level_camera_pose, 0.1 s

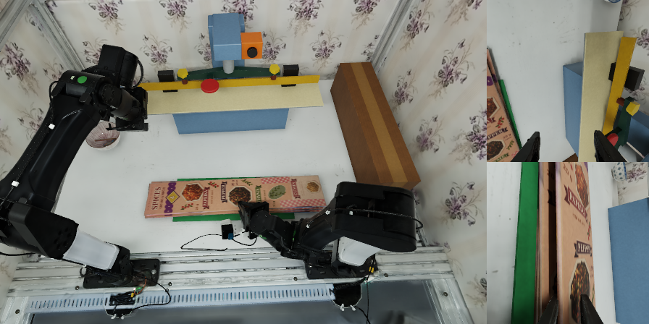R -6 795 318, -57 47 67, 0 -82 58, 18. L -265 565 482, -1 87 50, -4 -50 87, 48. Camera 840, 0 86 52, 100 0 0
R499699330443547567500418558018 L434641371499587550496450587048

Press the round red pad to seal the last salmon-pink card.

R498700329443551565498420561019 L434641371499587550497450587048
